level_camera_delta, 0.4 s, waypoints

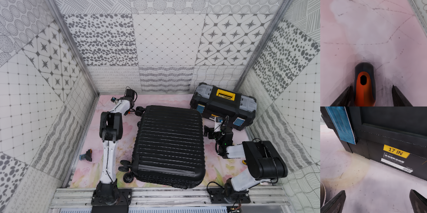R 348 829 490, -2 46 89, 100 1 2, 92. L -277 875 677, -44 80 41, 41 -23 88, 56. Camera 895, 0 78 62, 100 0 0

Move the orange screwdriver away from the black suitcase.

R500500500 L497500490496500499444
